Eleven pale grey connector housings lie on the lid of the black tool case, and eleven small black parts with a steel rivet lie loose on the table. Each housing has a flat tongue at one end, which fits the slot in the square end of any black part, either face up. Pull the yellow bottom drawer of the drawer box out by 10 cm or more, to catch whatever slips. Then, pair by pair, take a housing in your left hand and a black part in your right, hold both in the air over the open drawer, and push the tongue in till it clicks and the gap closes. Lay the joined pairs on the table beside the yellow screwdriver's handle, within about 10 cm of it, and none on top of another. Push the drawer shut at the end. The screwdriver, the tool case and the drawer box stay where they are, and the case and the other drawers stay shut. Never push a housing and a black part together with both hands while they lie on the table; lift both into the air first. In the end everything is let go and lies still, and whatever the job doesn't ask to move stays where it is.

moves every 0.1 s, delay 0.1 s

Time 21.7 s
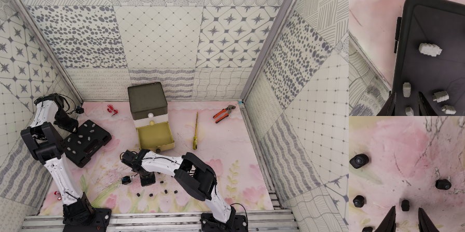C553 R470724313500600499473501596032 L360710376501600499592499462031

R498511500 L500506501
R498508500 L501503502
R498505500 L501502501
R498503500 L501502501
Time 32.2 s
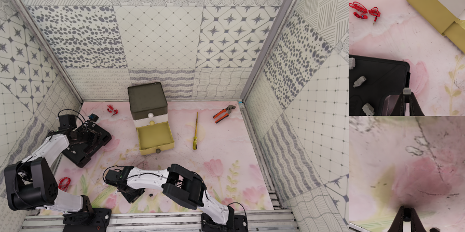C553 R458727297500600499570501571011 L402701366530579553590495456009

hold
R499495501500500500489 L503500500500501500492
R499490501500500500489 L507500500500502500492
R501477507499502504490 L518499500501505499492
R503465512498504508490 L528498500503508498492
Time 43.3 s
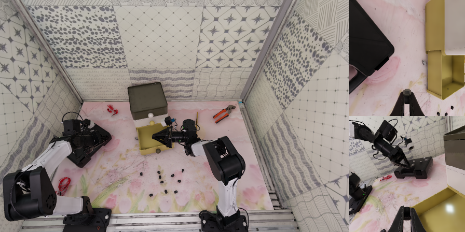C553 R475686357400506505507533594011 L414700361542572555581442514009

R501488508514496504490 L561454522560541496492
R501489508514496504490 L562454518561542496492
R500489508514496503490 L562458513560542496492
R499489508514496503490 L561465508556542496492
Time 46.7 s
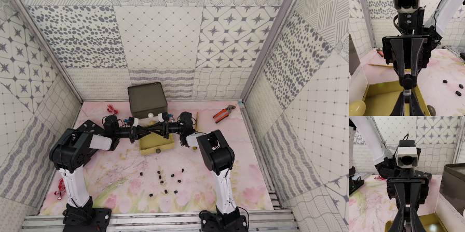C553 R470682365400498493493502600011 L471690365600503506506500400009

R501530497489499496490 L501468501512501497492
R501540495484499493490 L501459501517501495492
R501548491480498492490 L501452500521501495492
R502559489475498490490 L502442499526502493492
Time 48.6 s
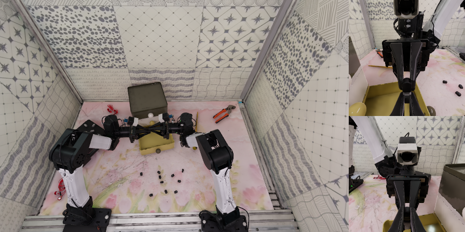C553 R470683365400496493493500600011 L471689365600503505505501400009

L499498500
hold
hold
hold
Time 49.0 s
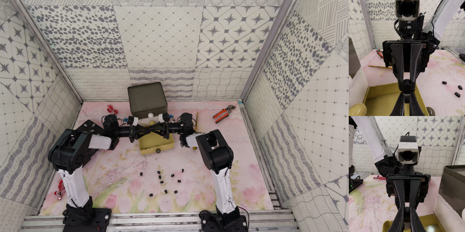C553 R470682365400496493493499600011 L471688365600503505505500400009

L500499500500499500524
L500499500500500500524
L500500500501500500518
L500502499
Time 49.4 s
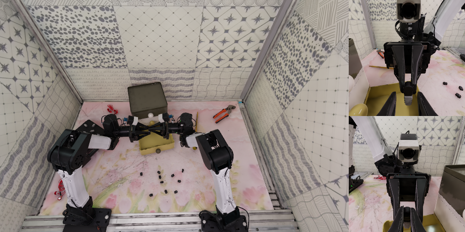C553 R470683365400496493493500600011 L471687365600503506506500400031

L500503499
L500503499
R505497500500501500490 L496503499500499500500
R509495501500502500490 L491502499499498500500
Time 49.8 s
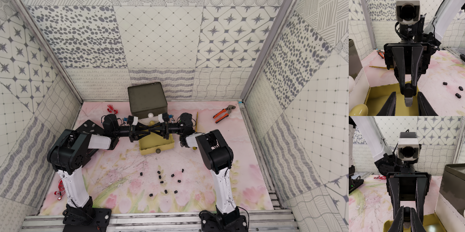C553 R470683365400497493493501600011 L471687365600503506506500400032

R521490503497507499490 L479502500499492501500
R532486505494512498490 L468499501499487502500
R546493510482522494490 L454505506493475508500
R555501517472531490490 L447514510487466514500
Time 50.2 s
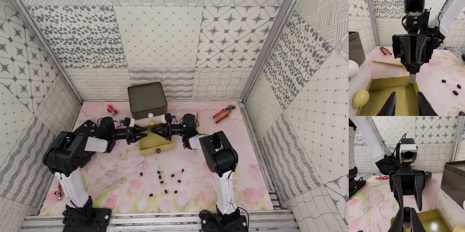C553 R475681363400498498497506600011 L465688364599505514514497401032

R560518516460538484490 L445523512485462521500
R562531514452541480490 L445529513484462525500
R563540509449541477490 L454538517485469527500
R565546504448540475490 L461546518486476526500
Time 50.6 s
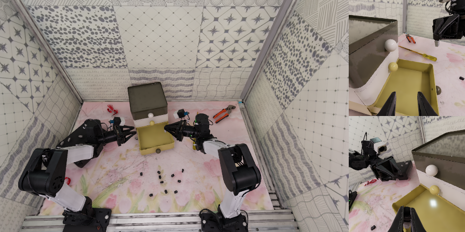C553 R493679366406516530534535588011 L450688367586522546549494413032

R565549499450538473490 L471558517486484524500
R565546497452536471490 L478559517488489522500
R564539498456533469490 L485557515490493517500
R565534496458530468490 L491552512493496513500
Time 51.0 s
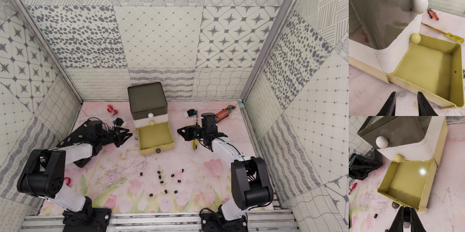C553 R510689366429555544570553548011 L442703371570546555564496423032

R562535498461526468490 L495540510497498508500
R560541499461524468490 L499529510500500505500
R556549500464520470490 L501516511503500503500
R553549501467518472490 L502510510504501502500
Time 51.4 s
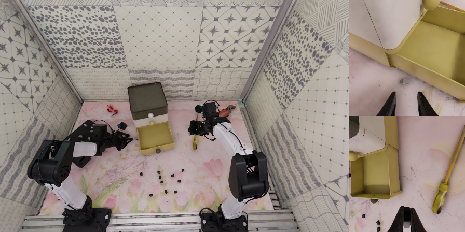C553 R525694370459584536591539512011 L440717372563556553566495425032

R550550499471514475490 L502504509504501501500
R546551498474512477490 L501503507503501500500
R539552494477509480490 L501502506
R532550493480507482490 L501503505
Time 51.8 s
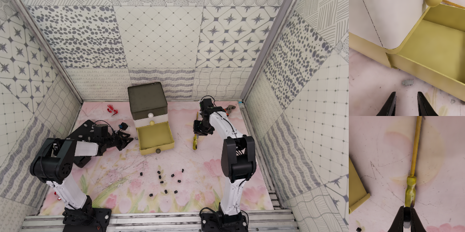C553 R537707372484598515598517492011 L440717373563556554566497425032

R525544495486505486490 L501504504
R520539497490503490490 L501504504
R515533499494502493490 L501503504
R512531500496502496490 L501499504
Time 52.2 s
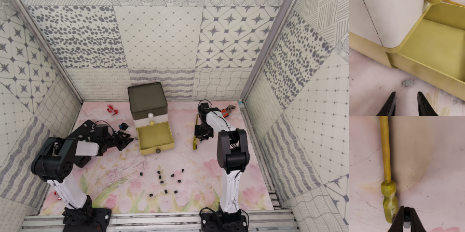C553 R542719370496600502599504488011 L440719373563556554566497425032

R510527500497502497490 L501497504
R509525499496502498490 L501497502
R509520499496502498490
R508518498496502498490
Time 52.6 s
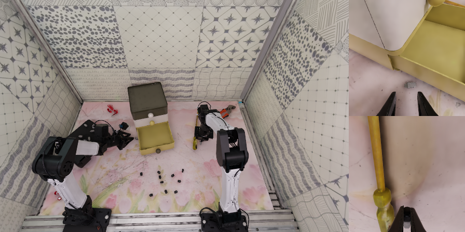C553 R542723371498600502599503488011 L441718374563555555566499425032

R508516498496502498490
R508515497496502498490
R508515497496502498490
R508515497496502498490
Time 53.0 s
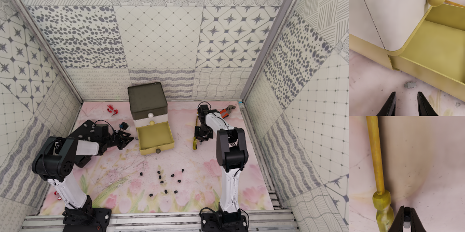C553 R543723371498600503599503487011 L441718374563555555566499425032

R507513497496501498490
R505508498498501498490
R502502499
hold
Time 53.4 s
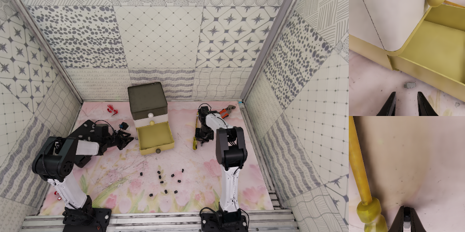C553 R544727370499600499599501486011 L441718374563555555566499425032

hold
R501500500500500500514 L501503500
R500500500500500500510 L503505500
R499493499500499500508 L506509501
R498487498 L509511503500501501500
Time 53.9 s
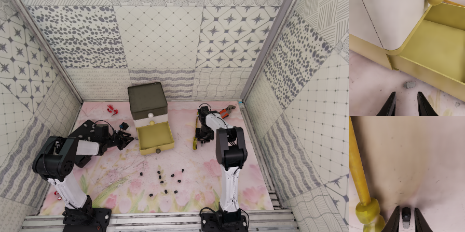C553 R545727371500600500599500486021 L441719374564555554566498424032

R490472491500495501500 L509511505
R482456484500492501500 L507510508
R466448470501482501500 L504508510
R451444458503473502500 L503508510502497501500
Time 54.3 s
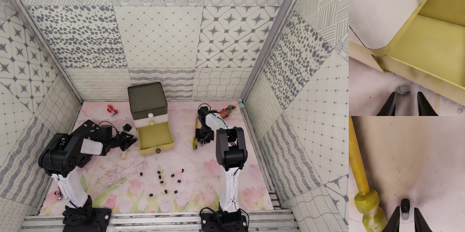C553 R544724367501600497599499488021 L445723374565556551563497422032

R442456446502464502511 L502507509501497501500
R442470440500459502511 L502506508501497500500
R444483440499456501507 L500503507501497500500
R446489441500455501500 L499501505501497501500
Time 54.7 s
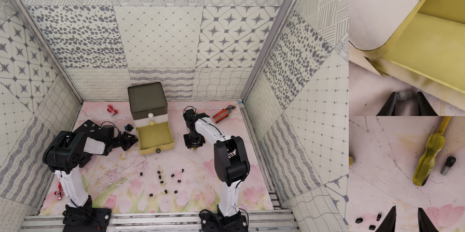C553 R526712351501600499597499523031 L446725376565555551563498422032

R445491443501453502500 L498500504501497501500
R444492445502452503500 L498500504501497501500
R443493447502451504500 L498500504
R443495447502451504500 L498500503
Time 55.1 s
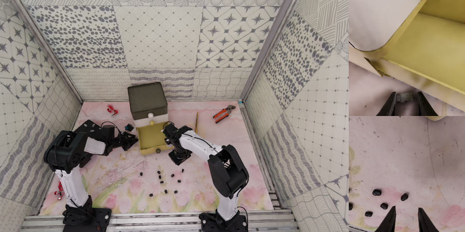C553 R508713331503600497576499565032 L446726376565555552563498423031

R443497446501451504500 L498501502
R444498446501451504500 L498501501
R445502447501453504500
R446507448500454503500
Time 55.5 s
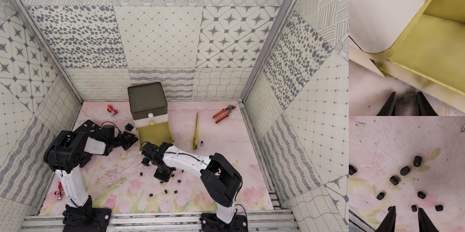C553 R490713313503600499534500594032 L446725377564555554565499424031

R452512457499460502500
R456513465499466503500 L500501498
R469511478500477504500 L500501498
R478509487500484504500
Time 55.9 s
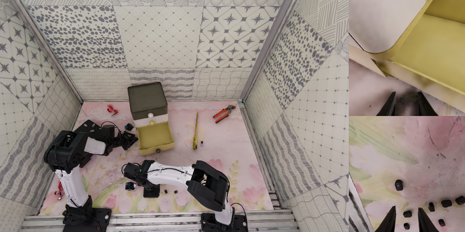C553 R477719299504600500496501600032 L445725377563555554565499424031

R486503494500490504500 L500501498
R491501497499493503500 L500501498
R494499496499495502500 L500501498
R495499495498496501500
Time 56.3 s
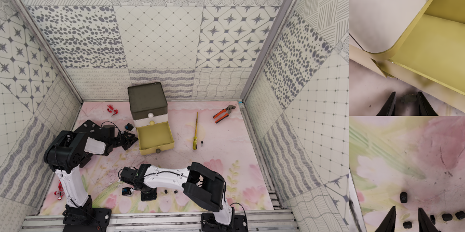C553 R474721297501600501487499599032 L445725377563555554565499424031

R496499495498497501500
R496499495498497501500
R496498496499497501500
R496498496
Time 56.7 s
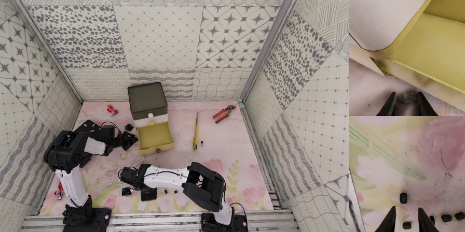C553 R474721297501600501486499599032 L445726377563556554565499424031

R497498497
R497498498
R498499499
hold
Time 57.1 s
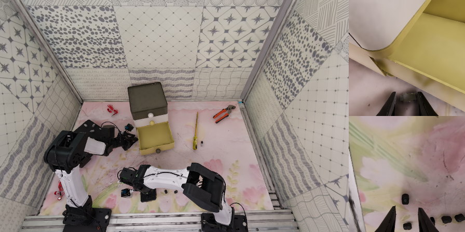C553 R473721297500600501484499599032 L445726377563556554565499424031

hold
hold
hold
L501501500500500500494
L501501500500500500494
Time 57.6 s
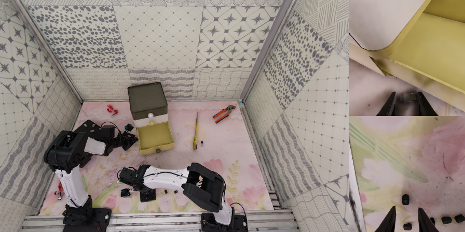C553 R473721296500600500484500599032 L445726377563556554565499424030

L501501500500500500491
L501502500500500500494
L500502500500500500491
L500502500500500500493
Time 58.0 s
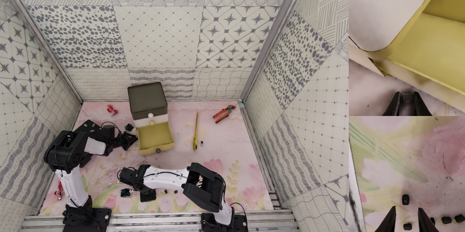C553 R473721296500600500484500599032 L446726377564555554565499424021

L500502500500500500493
L500502500500500500494
L500502499500500500504
L497499497
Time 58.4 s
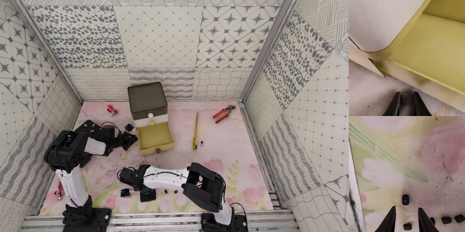C553 R473721296500600500484500599032 L446726377564555554565500424021

L495496495
L491493485498501501500
L489489474498503501500
L486489459496509502500
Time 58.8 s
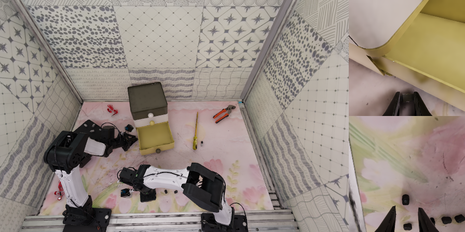C553 R473721296500600500484500599032 L445726375564555554565499424021

L487488452497515501500
L489489452500519501500
L490491451501521500500
L493496453502519499500
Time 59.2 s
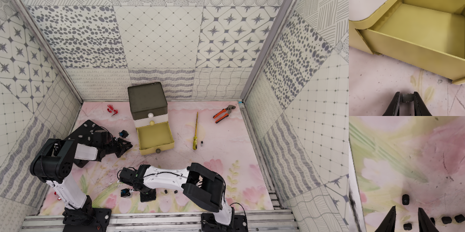C553 R473721296500600500484500599032 L440724362567558546558498418021

L495497456502516497500
L498500463502512496500
L499501471502509496500
L500499483503507497500
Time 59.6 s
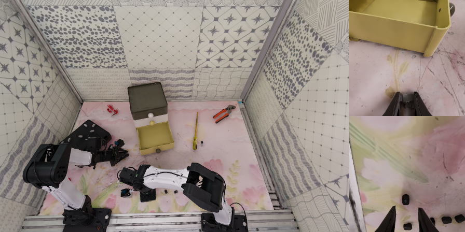C553 R473721296500600500484500599032 L437726350573558537547498412021

L500501489502505498500
L500501492501503499500
L500500494
L500501494499501499514
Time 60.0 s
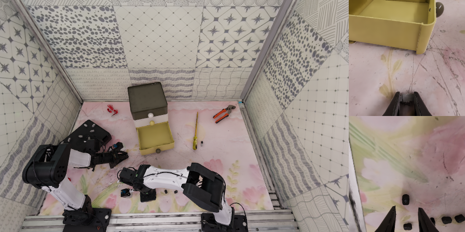C553 R473721296500600500484500599032 L437726348575555537544500410021

L500501494498501499513
L500500495498501499509
L500500495
L500500496
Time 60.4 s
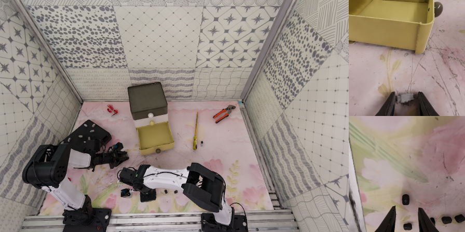C553 R473721296500600500484500599032 L437726348575555536544500410033

L500500496
L500499497
L500498498
L500494498
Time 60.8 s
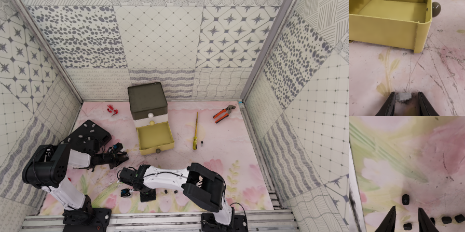C553 R473721296500600500484500599032 L437726347576555536543499410033

L500491499
L499487498494497500500
L499485500491494501500
L497485498478486503500
